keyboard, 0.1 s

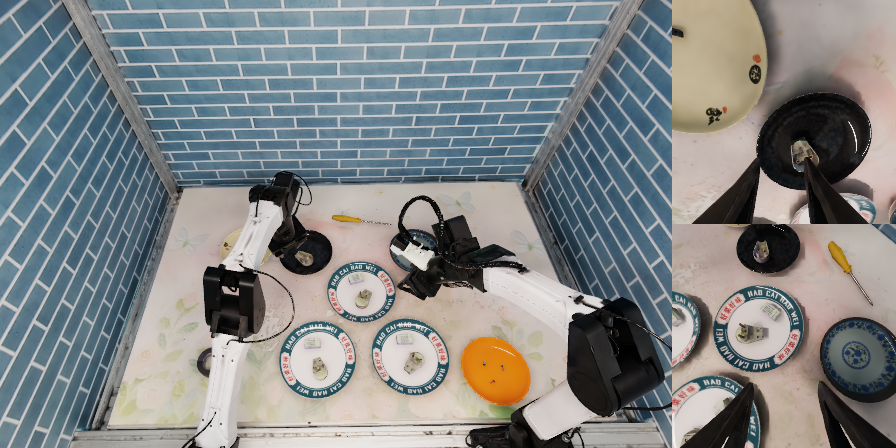R 165 790 455, -50 81 32, 56 1 83, 63. L -142 839 571, 1 99 13, 82 -8 56, 44. Camera 899, -1 79 62, 100 1 0

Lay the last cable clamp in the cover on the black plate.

R> x1 L> a13 w4 e8 j2 x1
